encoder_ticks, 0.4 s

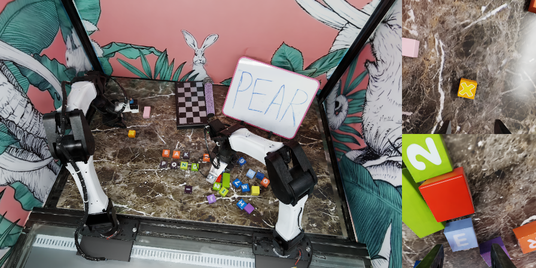R joints 39 110 74 -51 0 -116, 280 -80 38, 4 4 -100, 43 90 6, 46. L joints 15 118 99 -70 20 88, 398 345 109, 8 -33 -94, -97 -26 1, 40. Camera -140 -20 920, 54 4 -84, 10 -100 2
2490,3302,2894,1467,2050,728,46,2218,3390,3171,1253,2272,3051,40

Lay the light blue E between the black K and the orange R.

2483,3309,2900,1457,2055,716,47,2218,3390,3171,1253,2272,3051,40
